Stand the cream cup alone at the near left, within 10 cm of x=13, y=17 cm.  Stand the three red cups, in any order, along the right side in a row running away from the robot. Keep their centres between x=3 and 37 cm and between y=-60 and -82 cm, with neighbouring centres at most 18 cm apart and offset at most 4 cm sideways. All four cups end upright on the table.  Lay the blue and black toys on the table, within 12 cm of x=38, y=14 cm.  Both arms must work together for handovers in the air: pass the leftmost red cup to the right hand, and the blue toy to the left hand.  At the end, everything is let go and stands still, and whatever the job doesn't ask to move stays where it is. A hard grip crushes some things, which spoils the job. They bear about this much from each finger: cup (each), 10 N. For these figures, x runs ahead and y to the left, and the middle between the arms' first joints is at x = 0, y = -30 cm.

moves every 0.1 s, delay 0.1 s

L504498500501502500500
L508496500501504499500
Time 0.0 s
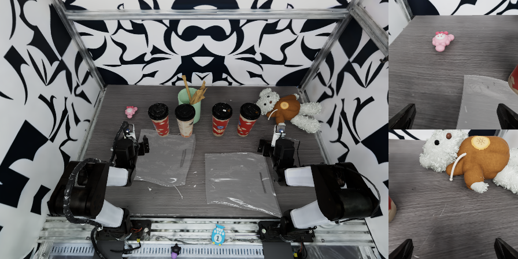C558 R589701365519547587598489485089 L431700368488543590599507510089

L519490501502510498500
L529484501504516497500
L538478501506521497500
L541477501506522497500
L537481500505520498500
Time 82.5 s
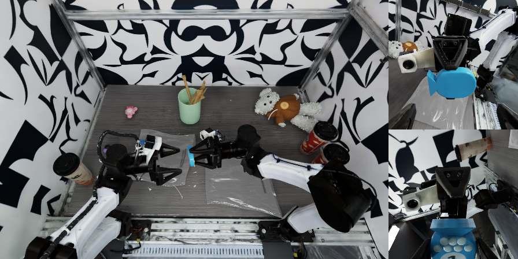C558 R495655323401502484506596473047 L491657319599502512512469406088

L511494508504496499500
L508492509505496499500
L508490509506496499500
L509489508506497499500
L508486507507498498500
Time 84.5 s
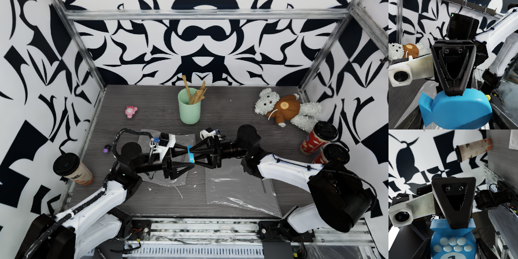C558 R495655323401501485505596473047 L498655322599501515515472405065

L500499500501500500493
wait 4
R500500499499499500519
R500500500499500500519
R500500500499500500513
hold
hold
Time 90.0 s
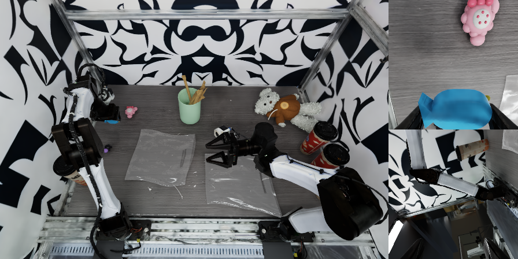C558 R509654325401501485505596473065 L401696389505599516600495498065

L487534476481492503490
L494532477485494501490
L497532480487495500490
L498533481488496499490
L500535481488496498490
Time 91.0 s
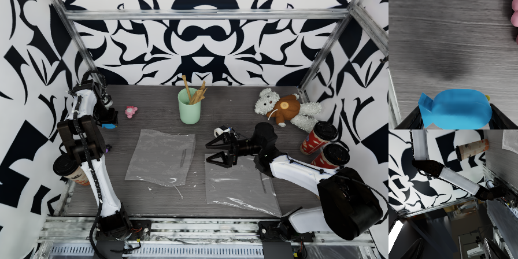C558 R509654325401501485505596473065 L397705388498600508600501503065

L503531480489497497490
L503528480489497497490
L503525480490497497490
L504523480490497496490
L504522479489497496490
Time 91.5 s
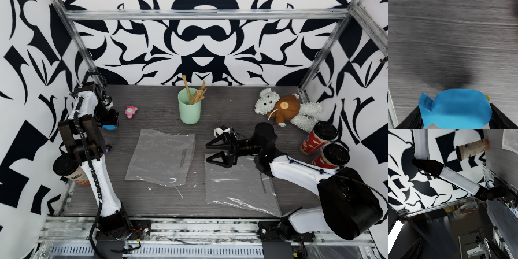C558 R509654325401501485505596473065 L397708387498600507600502503065

L504520480490497496490
L503519482490497497490
L503514485492498498490
L502506490495499499490
L501500495
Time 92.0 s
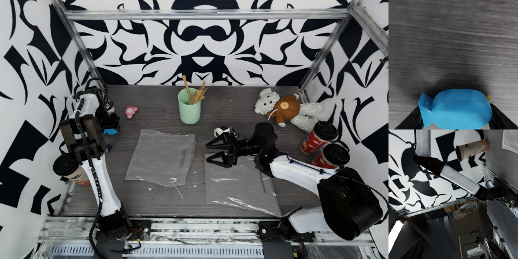C558 R509654325401501485505596473065 L397713383501600499600499506065

L500498498
L500497500
L500497501
L500497501
L500497502
L500498502
L500498502
L500498502
L500498502
L500498501
L500498501
L500498501
L500498501
L500498501
L500498501
L500498501
L500498501501500500519
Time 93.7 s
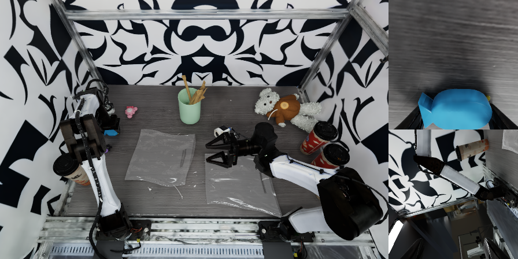C558 R509654325401501485505596473065 L397713382501600498600500506065

L500498501501500500519
L500498501501500500514
L500498501
L500498501
hold
L500492501
L500486500
L500471500
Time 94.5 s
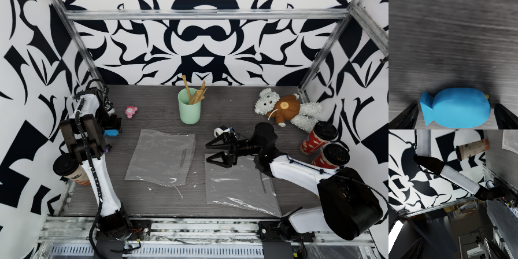C558 R509654325401501485505596473065 L397713382501600498600500506083

L499457501
L499455502
L500463498
L502479493
L502491492496500499500
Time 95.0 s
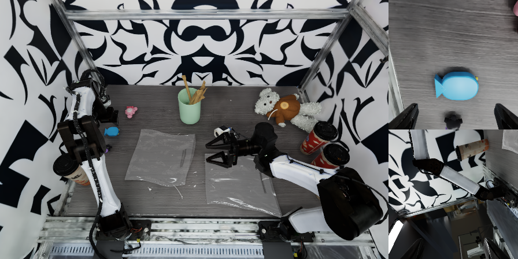C558 R509654325401501485505596473065 L397700384499600501600500506083

L501496494497500499500
L500497497
L500497499
L500497500
L499498500
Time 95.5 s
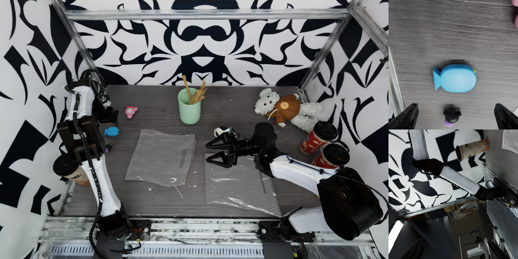C558 R509654325401501485505596473065 L397699383500600499600500506083

hold
L500502499
L500502499
L500502500
L500502500
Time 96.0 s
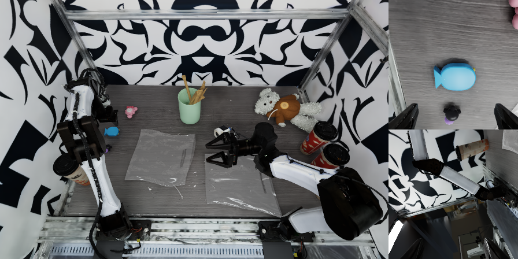C558 R509654325401501485505596473065 L397699383500600499600500506083

L499502500
L499502500
L499502500
L500502500
L500502500
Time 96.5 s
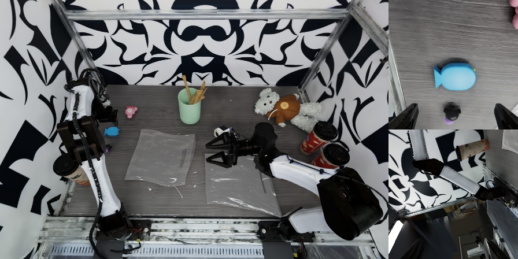C558 R509654325401501485505596473065 L397699383500600499600500506083

L500502500
L500502500
L500502500
hold
hold
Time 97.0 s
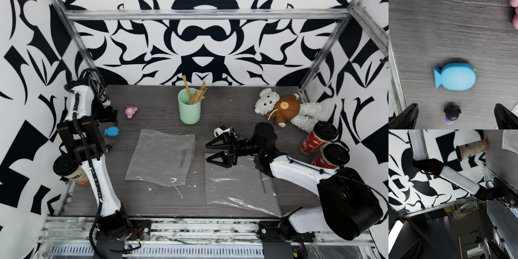C558 R509654325401501485505596473065 L397699383500600499600500506083

hold
hold
hold
hold
hold
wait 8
done
